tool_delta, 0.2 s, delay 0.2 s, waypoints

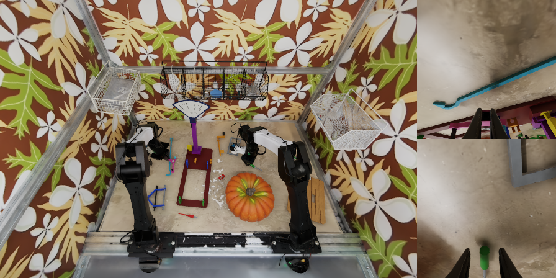R 231 855 518, 7 100 -3, 50 -1 87, 33. L -230 835 528, 32 95 -3, 41 -11 91, 10. Camera 881, 0 78 63, 100 0 0

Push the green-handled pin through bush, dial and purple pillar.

R499499508500499501499 L500500500500500500490
